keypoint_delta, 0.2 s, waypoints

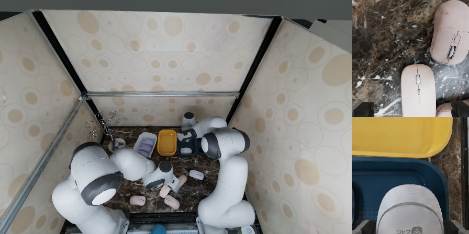R 112 1020 704, 0 99 14, -2 -14 99, 59. L -40 1046 297, -1 100 -3, 82 0 -58, 77. Camera 1128, 2 75 66, 100 -3 0

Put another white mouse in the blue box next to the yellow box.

R500496497499495540501506460 L495494480503500512507500502
